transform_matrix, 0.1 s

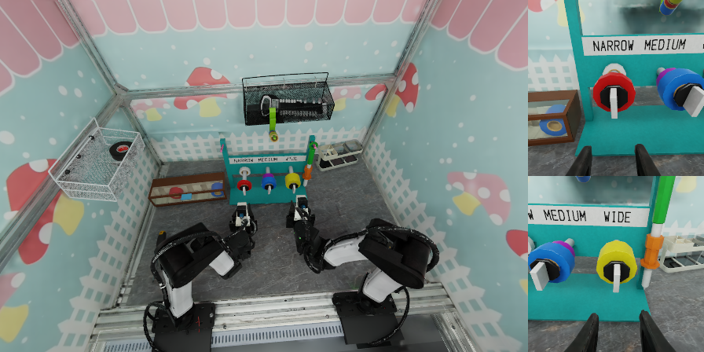R 329 -114 157, 99 -3 -10, -3 -100 2, 35. L 337 94 142, 100 -4 0, -4 -100 -2, 36. Camera -96 34 852, 64 -3 -77, -7 -100 -1
right matrix: 0.103 -0.026 0.994 0.329 0.014 -1.000 -0.027 -0.114 0.995 0.017 -0.103 0.157; gripper: 0.035
left matrix: 0.002 -0.036 0.999 0.337 -0.023 -0.999 -0.036 0.094 1.000 -0.023 -0.002 0.142; gripper: 0.036

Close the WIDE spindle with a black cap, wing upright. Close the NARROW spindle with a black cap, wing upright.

right matrix: 0.095 -0.031 0.995 0.327 -0.008 -0.999 -0.031 -0.115 0.995 -0.005 -0.095 0.160; gripper: 0.036
left matrix: -0.012 -0.025 1.000 0.336 -0.007 -1.000 -0.025 0.096 1.000 -0.008 0.012 0.148
